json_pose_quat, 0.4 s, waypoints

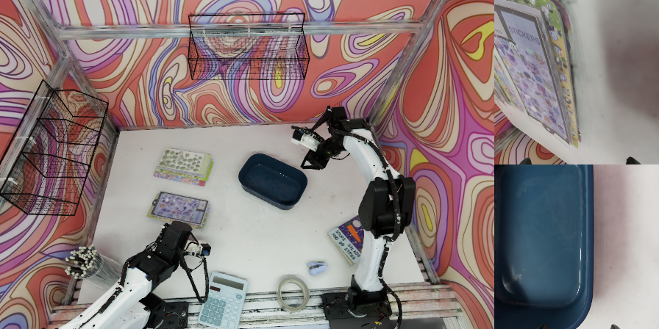R 441 -203 140, 16 44 -88, 83 -54 -12, 39. L 226 253 71, 66 13 -74, -74 29 -61, 54. Camera -84 30 937, 55 -3 -83, -5 -100 0
{"right": {"position": [0.441, -0.203, 0.140], "rotation": [0.163, -0.859, -0.451, -0.182], "gripper": 0.039}, "left": {"position": [0.226, 0.253, 0.071], "rotation": [0.323, -0.575, 0.734, -0.163], "gripper": 0.054}}

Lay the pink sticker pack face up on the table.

{"right": {"rotation": [0.163, -0.859, -0.451, -0.181], "gripper": 0.040}, "left": {"position": [0.225, 0.251, 0.073], "rotation": [0.320, -0.578, 0.732, -0.164], "gripper": 0.055}}
